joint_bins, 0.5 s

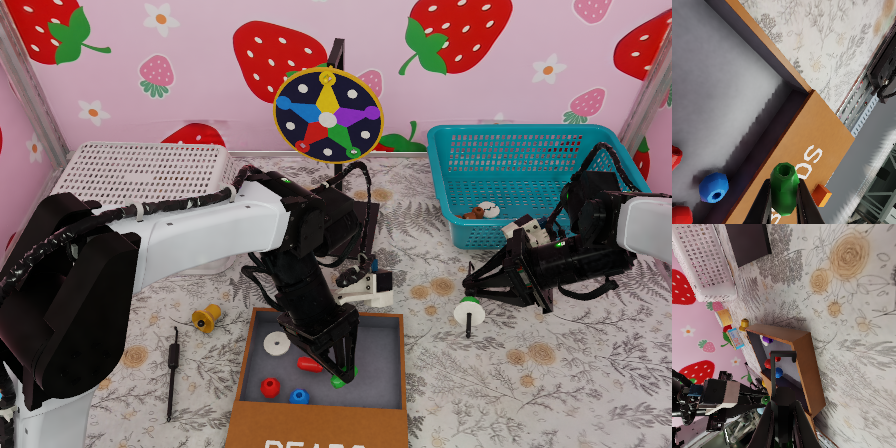R joints -3 99 63 -45 -53 23, 326 -190 122, 14 79 -59, -30 -54 -79, 14. L joints -41 116 90 -69 34 11, 210 -3 100, -43 -38 -82, -63 -52 57, 18. Camera -119 0 714, 69 1 -73, 1 -100 0

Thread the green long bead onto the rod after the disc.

164 130 124 173 140 179 0 144 112 99 147 157 101 29
